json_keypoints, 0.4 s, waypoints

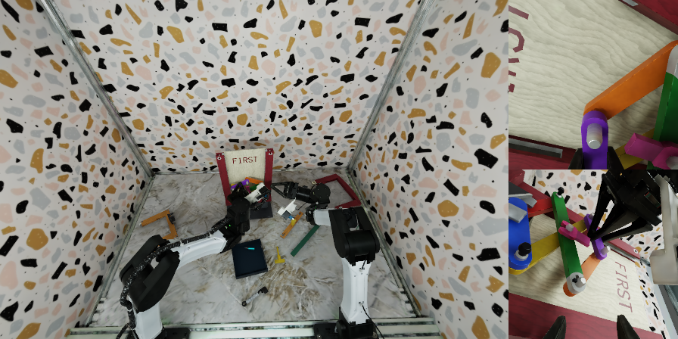R 463 -102 220, 25 96 15, -55 2 84, 39. L 463 29 230, 100 3 -8, -6 -43 -90, 16. Camera -43 -27 865, 68 0 -73, -2 -100 -2
{"right": {"points": [432.8, -216.9, 202.2, 479.7, -102.7, 195.1, 447.1, -101.7, 244.7]}, "left": {"points": [343.0, 25.1, 239.2, 461.5, 21.1, 213.5, 463.6, 36.7, 246.1]}}

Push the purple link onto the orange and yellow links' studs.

{"right": {"points": [432.9, -216.9, 202.2, 479.7, -102.7, 194.9, 447.1, -101.7, 244.7]}, "left": {"points": [348.8, 25.6, 240.9, 467.6, 23.9, 221.0, 469.0, 32.7, 238.9]}}
